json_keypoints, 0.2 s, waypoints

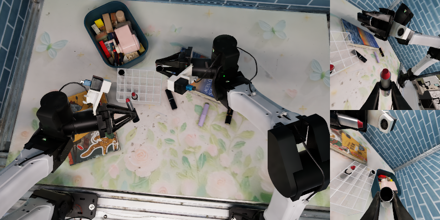R 421 42 152, 5 99 -14, 61 8 79, 20. L 272 111 151, 30 -93 -22, -49 -35 80, 19. Camera 152 5 750, 23 2 -97, 9 -100 0
{"right": {"points": [415.5, -77.0, 168.8, 409.0, 40.1, 136.5, 433.2, 43.4, 167.8]}, "left": {"points": [236.3, 222.1, 177.4, 262.9, 103.9, 166.6, 282.1, 117.7, 134.9]}}

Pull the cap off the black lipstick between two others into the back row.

{"right": {"points": [412.7, -53.6, 182.1, 405.5, 62.8, 148.8, 432.4, 65.5, 170.4]}, "left": {"points": [243.6, 241.6, 173.8, 280.7, 128.8, 150.0, 301.2, 144.8, 129.2]}}
